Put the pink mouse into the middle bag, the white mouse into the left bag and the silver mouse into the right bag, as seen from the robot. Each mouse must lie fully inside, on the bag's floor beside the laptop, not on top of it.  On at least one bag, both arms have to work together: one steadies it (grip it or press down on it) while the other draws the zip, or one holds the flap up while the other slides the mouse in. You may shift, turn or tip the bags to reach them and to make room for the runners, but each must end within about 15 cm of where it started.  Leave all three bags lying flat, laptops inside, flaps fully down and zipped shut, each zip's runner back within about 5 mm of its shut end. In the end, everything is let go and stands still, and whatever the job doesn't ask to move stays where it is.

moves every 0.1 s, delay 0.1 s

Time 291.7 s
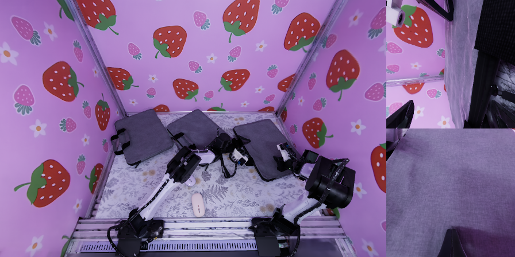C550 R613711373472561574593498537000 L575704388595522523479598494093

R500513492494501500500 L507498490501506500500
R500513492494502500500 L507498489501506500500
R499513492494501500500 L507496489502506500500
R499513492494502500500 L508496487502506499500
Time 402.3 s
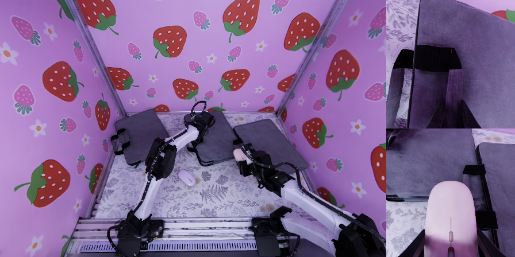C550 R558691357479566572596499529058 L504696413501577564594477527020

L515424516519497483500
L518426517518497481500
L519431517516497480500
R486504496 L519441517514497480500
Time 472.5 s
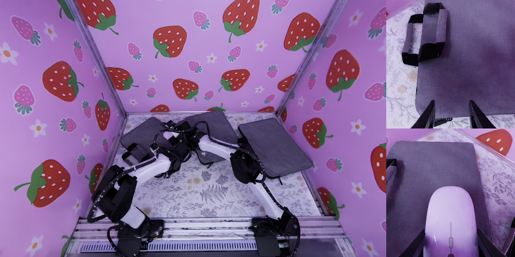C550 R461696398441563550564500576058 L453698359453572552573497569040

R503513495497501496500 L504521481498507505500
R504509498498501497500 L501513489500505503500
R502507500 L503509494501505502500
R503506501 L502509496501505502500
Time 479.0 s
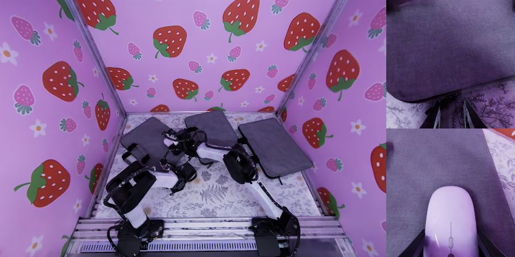C550 R462711396441563551565500576058 L459719352461571558583501555026

R505512495497500496500 L498494502501501501491
R504512495497500496500 L498494501501501501495
R504511495497500496500 L498494501
R504511495497500496500 L498494501
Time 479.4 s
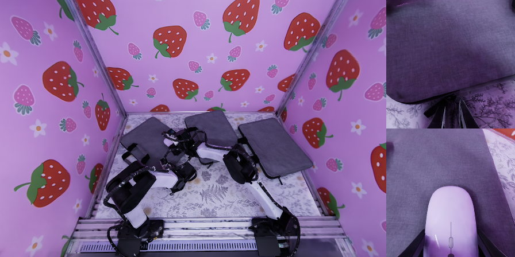C550 R462711396441563551565500576058 L459719352461571558584501555017

R504511495497500496500 L498494501
R504511495497499496500 L495495498
R504511495497499497500 L492497495
R504511495497499497500 L490498492
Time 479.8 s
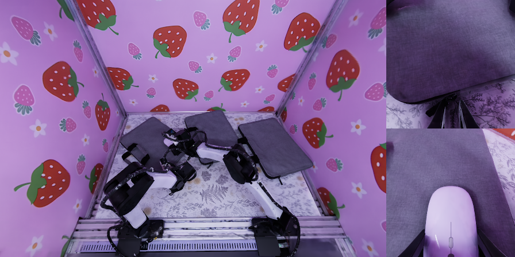C550 R462711396441563551565500576058 L458718352462571559584501554017

R504511495497500496500 L490498492
R505511496497500496500 L489498491
R504511496497500496500 L488498491
R504511496497500496500 L487498491
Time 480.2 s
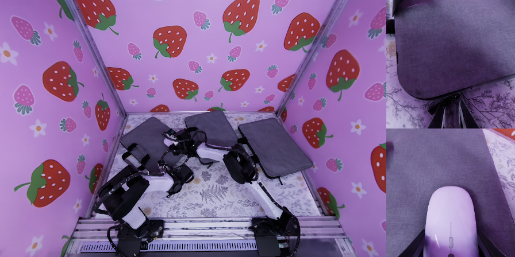C550 R462711396441563551565500576058 L456717349463572559584500554017

R504511495497500496500 L486498491
R504511496497500497500 L485499492501499503500
R504511496497500497500 L485499493501499503500
R504511495497499497500 L485499495501503503500
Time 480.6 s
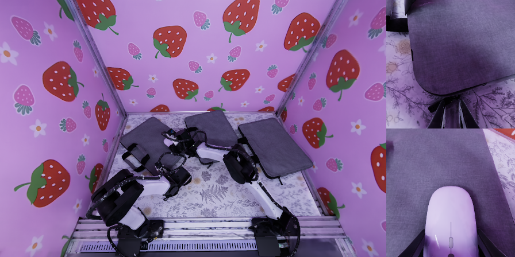C550 R462711396441563551565500576058 L453717346463572559584499553017

R504511496497500497500 L485499496501508503500
R504511496497500497500 L487499498501512502500
R504511496497500497500 L490498500500515502500
R504510496497500497500 L494498502500517502500
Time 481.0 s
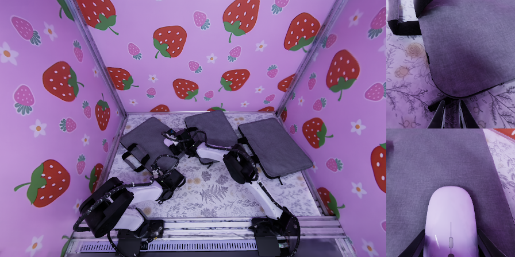C550 R462711396441563551565500576058 L448717344468571562589499546017

R504511496497500497500 L496499502500518503500
R504511496497500497500 L497500502500520503500
R504510496497500497500 L497501502500520503500
R504510496497500497500 L497501503500521502500
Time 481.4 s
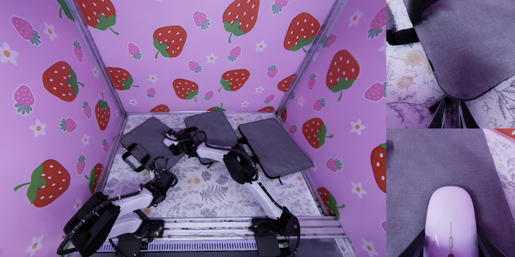C550 R462711396441563551565500576058 L445717344478571567595499531017

R504510496498500497500 L499501503499522502500
R504510496498500497500 L499501503499522503500
R504510496497500497500 L500501502499523503500
R504511496497500497500 L500502502499523502500
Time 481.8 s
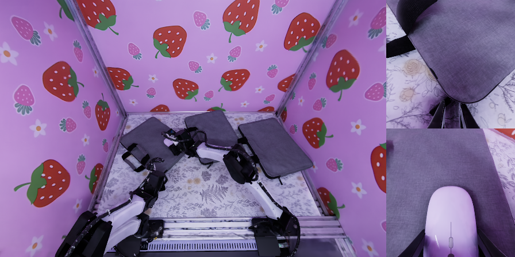C550 R462711396441563551565500576058 L443717345490571570599499514017

R504510496497500497500 L501502502500524502500
R504510496497500497500 L502502502500524502500
R504510496497500497500 L503502502500525502500
R504510496497500497500 L504500504501525501500
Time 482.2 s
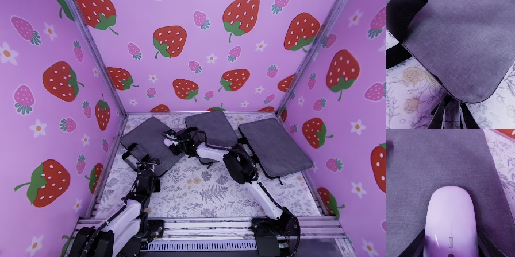C550 R462711396441563551565500576058 L440718344502573569600500497017

R504510496497500497500 L506497506502526500500
R504510496498500497500 L507495507503526499500
R504510496498500497500 L508492510504527498500
R504510496497500497500 L508492511504527498500
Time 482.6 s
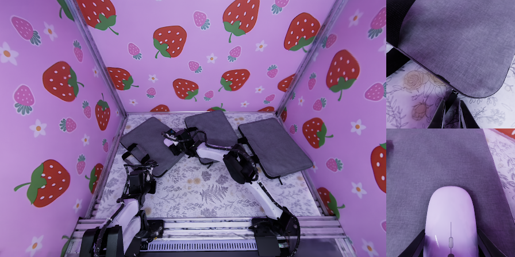C550 R462711396441563551565500576058 L437719345514573566598500479017

R503510496497500497500 L508492511504527499500
R504510496497500497500 L508492511504525499500
R504510496497500497500 L507492511505524498500
R503510496498500497500 L505492511505519498500
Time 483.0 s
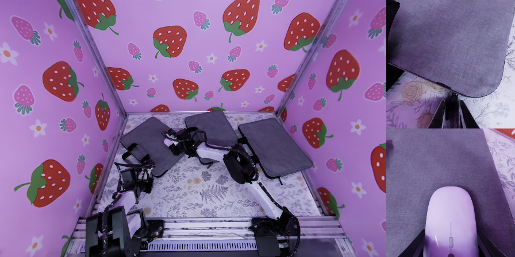C550 R463711396442563551565500576058 L436719346527574561592500460017

R504510496498500497500 L504492512505515498500
R503510496498500497500 L503493511504511498500
R503510496497499497500 L501493512504508498500
R503510496497499498500 L500493513504507497500
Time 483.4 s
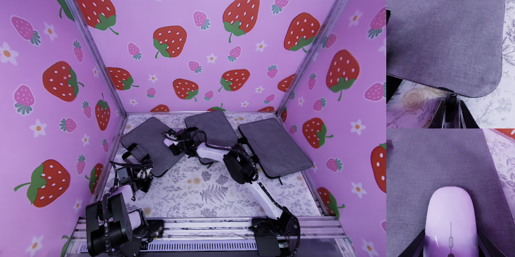C550 R463711396442564551565500576058 L436719347533574558587499451017

R503510496498499498500 L499493514504506498500
R503510496498500498500 L499493513504505498500
R503510496498499498500 L501493512504504499500
R503510496498499498500 L501493511504503499500
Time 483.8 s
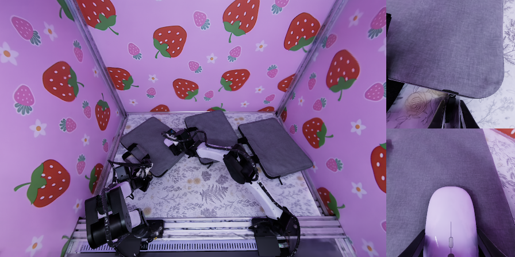C550 R463711396442564551566500576058 L435719348536574557586498448017

R503510496498499498500 L501493511504502499500
R503510496498499498500 L501493511504502498500
R503509496498500498500 L501493511504502498500
R503509496498499498500 L501493510504502498500
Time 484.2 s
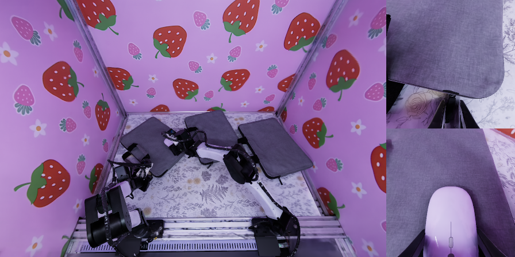C550 R463711396442564551566500576058 L435719348536574557585498448017

R503510496498499498500 L501493510504501499500
R503510496498499498500 L501493510504501499500
R503510496498499498500 L501493510504501499500
R503510496498499498500 L501493510504501499500
R503509496498499498500 L501493510504501499500
R503509496498499498500 L501493510504501499500
R503510496498499498500 L501493510504501499500
R503510496498499498500 L501493510504501499500
R503510496498499498500 L501493510504501499500
R503509496498499498500 L497493512504501499500
R503510496498499498500 L494493515504500499500
R503510496498499498500 L491493517504500499500
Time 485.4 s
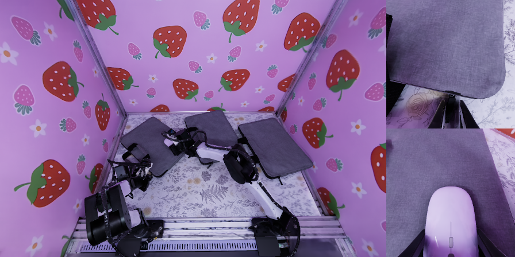C550 R463711396442564551566500575058 L434719349537574556585497448017

R502509496498499498500 L490493518505501500500
R502509496498499498500 L489493518505501500505
R502509496498499498500 L489492518505502500505
R502510496498499498500 L489492518505502500505
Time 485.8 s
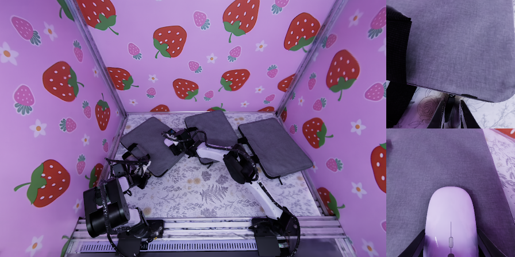C550 R463711396442564551566499575058 L431719352537574556586496448021

R502509496498499498500 L489492517505502500500
R502509496498499498500 L489492517505501500500
R502509496498499498500 L489492517505501500500
R502509496498499498500 L488492517505501500500
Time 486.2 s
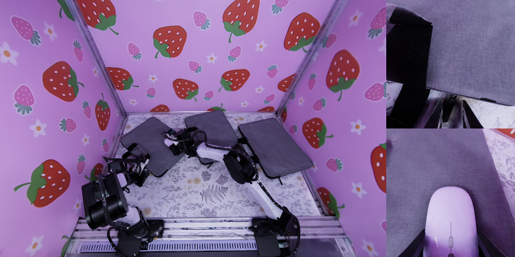C550 R463711396442564551566499575058 L428719354537574556585496448023

R502509496498499498500 L488492517505501501500
R502509496498499498500 L487492518505501501500
R502510496498499498500 L487492518505501501500
R502510496498499498500 L487492518505501500500
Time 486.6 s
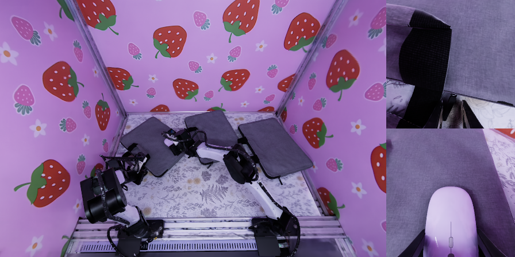C550 R463711396442564551566499575058 L425719357537574556585496448023

R502509496498499498500 L487492518505501500500
R502510496498499498500 L487492518505501500500
R502509496498499498500 L486492519505501501500
R502509496498499498500 L486492519505501501500
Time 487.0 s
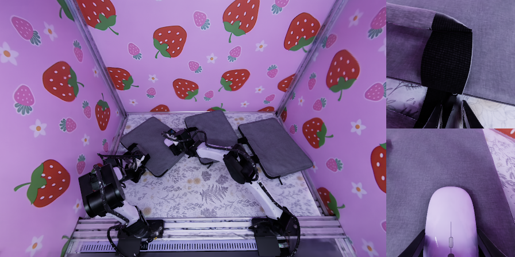C550 R463711396442564551566499575058 L422719360538574556585495448023

R502510496498499498500 L486492520505501501500
R502509496498499498500 L486492520505501502500
R502510496498499498500 L486492521504501502500
R502509496498499498500 L485492521504501503500
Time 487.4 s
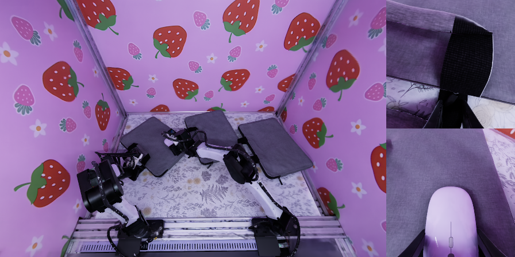C550 R463711396442564551566499575058 L419719362538574555585494448023

R502510496498499498500 L484492522504501503500
R502509496498499498500 L483492522504501504500
R502509496498499498500 L483493522504501504500
R502509496498499498500 L482493522504501505500
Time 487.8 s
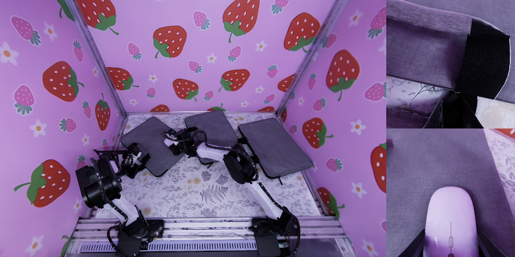C550 R463711396442564551566499575058 L416718365539576553585493448023

R502509496498499498500 L482493522504500505500
R502509496498499498500 L482492522503500505500
R502509496498499498500 L484493520502500505500
R502509496498499498500 L487499513498500504500
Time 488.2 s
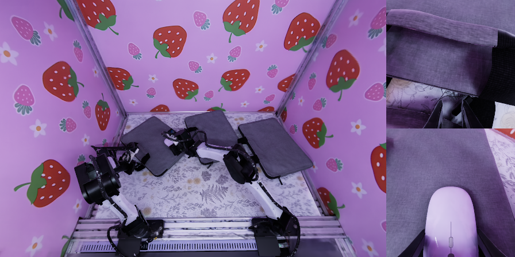C550 R463711396442564551566499575058 L411716371535575556585499448023

R502509496498499498500 L489504507495499503500
R502509496498499498500 L489506505493499502500
R502509496498499498500 L489505504493499502500
R502509496498499498500 L489505504493499502500
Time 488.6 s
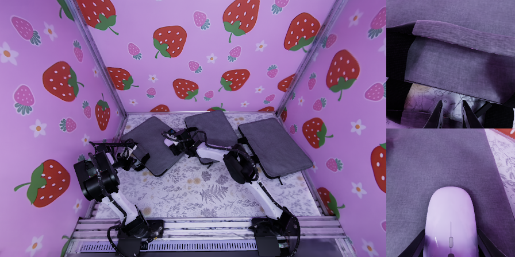C550 R463711396442564551566499575058 L407715375533578554586500448023

R502509496498499498500 L490505503493499502500
R502509496498499498500 L490506503493499502500
R502509496498499498500 L489506503493498502500
R502509496498499498500 L489505503493498502500
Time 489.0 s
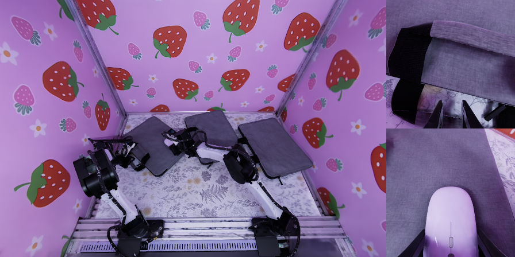C550 R463711396442564551566499575058 L403716377530580551586500449023

R502509496498499498500 L489505503493498502500
R502509496498499498500 L493505501494499501500
R502509496498499498500 L494506500494499501500
R502509496498499498500 L495506500494499501500
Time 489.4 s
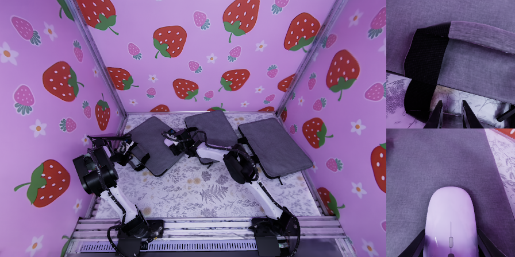C550 R463711396442564551566499575058 L401715379528583549587500450023

R502509496498499498500 L494505501495499501500
R502509496498499498500 L493505502495499501500
R502509496498499498500 L492505502495498501500
R502509496498499498500 L492505502494498501500
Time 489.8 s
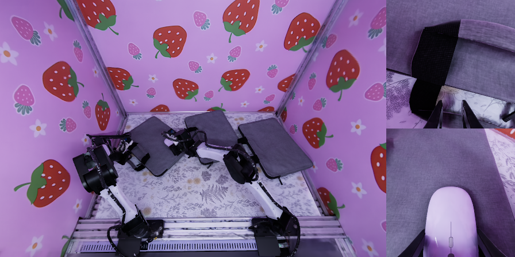C550 R463711396442564551566499575058 L398716380527584547587500451023

R502509496498499498500 L495505500495499501500
R502509496498499498500 L498505498496499500500
R502509496498499498500 L500505496496499500500
R502509496498499498500 L500506497497499499500
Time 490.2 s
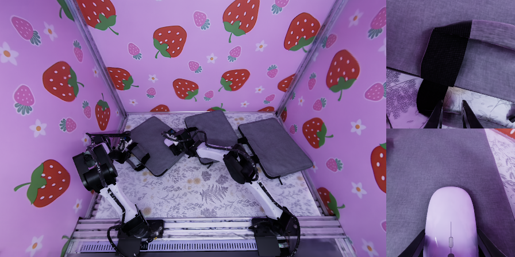C550 R463711396442564551566499575058 L397716381526585546587500451023

R502509496498499498500 L500505497497499500500
R502509496498499498500 L500505498
R502509496498499498500 L501504498
R502509496498499498500 L500503498
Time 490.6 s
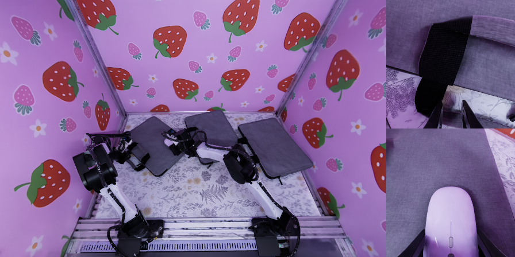C550 R463711396442564551566499575058 L397717380525586544587499451023

R502509496498499498500
R502509496498499498500
R502509496498499498500
R502509496498499498500
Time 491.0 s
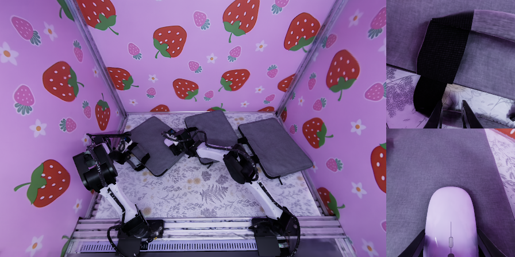C550 R463711396442564551566499575058 L397717380525586544588499452023

R502509496498499498500
R502509496498499498500
R502509496498499498500
R502509496498499498500
R502509496498499498500
R502509496498499498500
R502509496498499498500 L502495499502500499500
R502509496498499498500 L505491498504500498500
R502509496498499498500 L503482494504501498510
R502509496498499498500 L503472492504501498510
R502509496498499498500 L502471493504501498506
R502509496498499498500 L502476496504501499500
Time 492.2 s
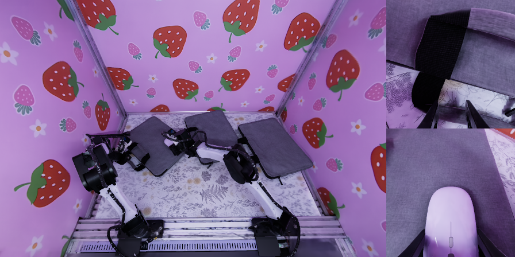C550 R463711396442564551566499575058 L397714378526586544588497453033

R502509496498499498500 L503483500504502499500
R502509496498499498500 L503487501504502499500
R502509496498499498500 L503486502504502500500
R502509496498499498500 L502486503505502500500
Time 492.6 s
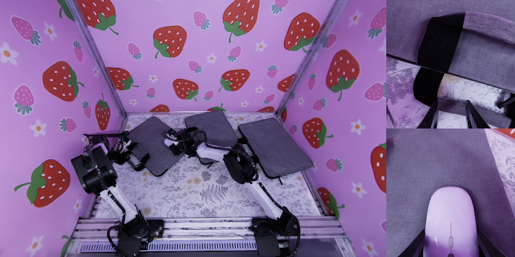C550 R463711396442564551566499575058 L397713377527586543588496453033

R502509496498499498500 L501487503505502500500
R502509496498499498500 L501490503504501500500
R502509496498499498500 L500495501
R502509496498499498500
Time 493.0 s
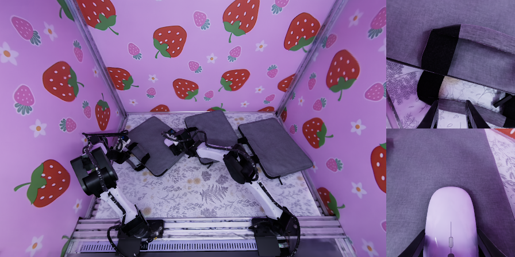C550 R463711396442564551566499575058 L398710378527584546588498452033

R502509496498499498500
R502509496498499498500
R502509496498499498500
R502512496498499498500 L511501494503504498500
R502514496498499498500 L523501489506507496500
R502514496498499498500 L531501482509508495500
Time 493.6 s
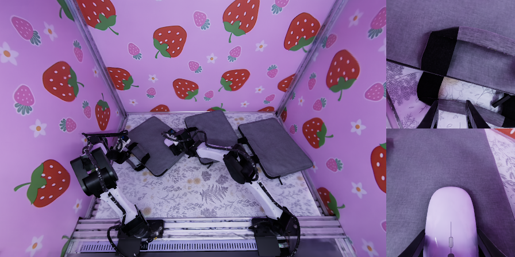C550 R463711396442564551566499575058 L400710377530583547586498450033

R502514496498499498500 L533501481510507494500
R502514496498499498500 L522499489509505496500
R502514496498499498500 L518499492508504497500
R502514496498499498500 L515499492508502497500
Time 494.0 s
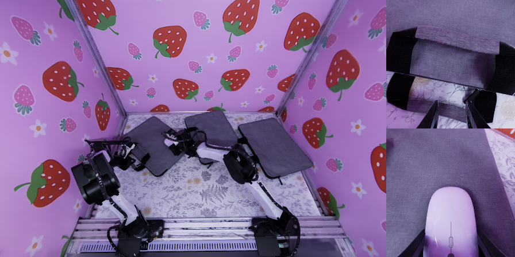C550 R463711396442564551566499575058 L408709371536577552583498445033

R502514496498499498500 L517501488506501497500
R502514496498499498500 L512501492505501497500
R502514496498499498500 L510501495504501498500
R502514496498499498500 L508502495503500498500
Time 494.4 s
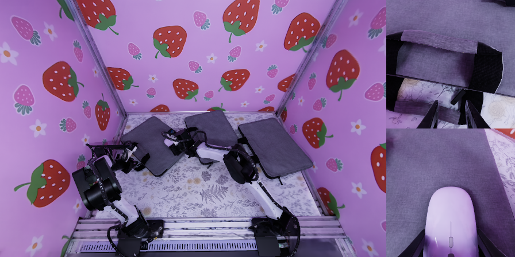C550 R463711396442564551566499575058 L412709368539574555583499444033

R502514496498499498500 L510503493
R502514496498499498500 L509502493
R502514496498499498500 L509502494501500498500
R502514496498499498500 L510503493
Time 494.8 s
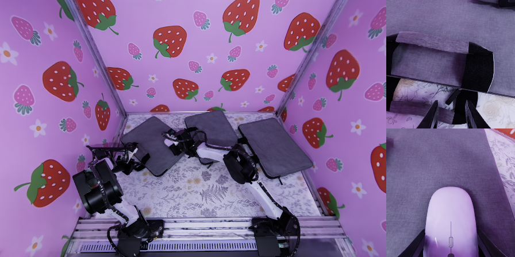C550 R463711396442563551566499575058 L414708366539573557582500443033

R502514496497499498500 L510504493501500498500
R502514496497499498500 L508504495
R502514496498499498500 L505503498
R502514496497499498500 L504503500
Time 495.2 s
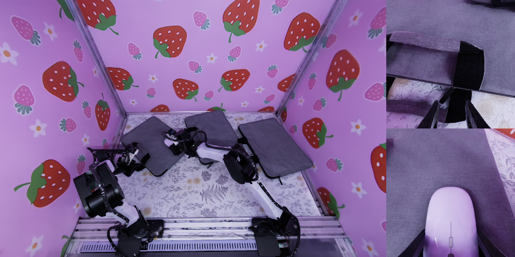C550 R463711396442563551566499575058 L416709364539572557582500443033

R502514496497499498500 L504503499
R502514496498499498500 L504503499
R502514496498499498500 L503503498
R502514496497499498500 L502503499
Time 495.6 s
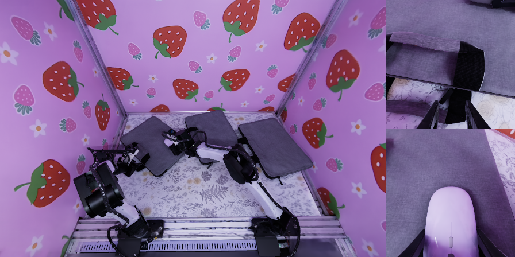C550 R463711396442563551566499575058 L416709364540571558583500444033

R502514496497499498500 L501502500
R502514496497499498500
R502514496497499498500
R502514496497499498500
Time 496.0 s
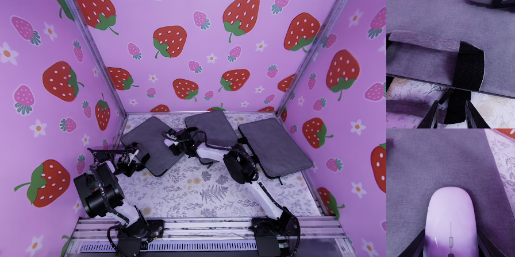C550 R463711396442563551566499575058 L416709364540571558583499444033

R502514496497499498500
R502514496497499498500
R502514496497499498500
R502514496497499498500
R502514496498499498500 L502506502
R502514496497499498500 L504511504
R502514496497499498500 L504516504
R502514496497499498500 L503517503
R502514496497499498500 L500514504
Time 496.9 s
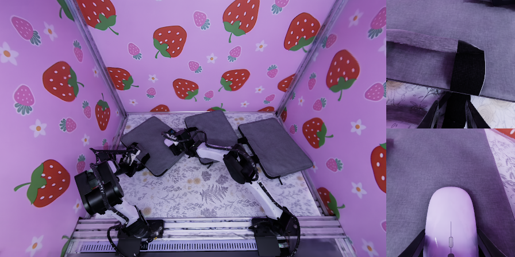C550 R463711396442563551566499575058 L418713365541571557582498443033

R502514496497499498500 L499509504
R502514496497499498500 L498507503
R502514496497499498500 L498507502
R502514496497499498500 L499508501
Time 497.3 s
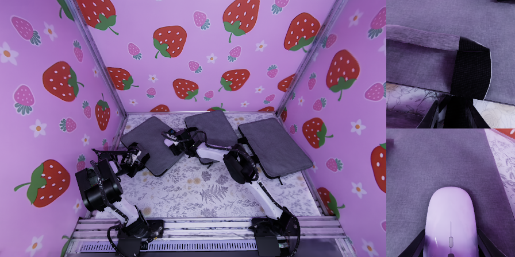C550 R463711396442563551566499575058 L418714366541571558582499443033

R502514496497499498500 L499509500
R502514496497499498500 L501507503
R502514496497499498500 L502505505
R502514496497499498500 L502504505
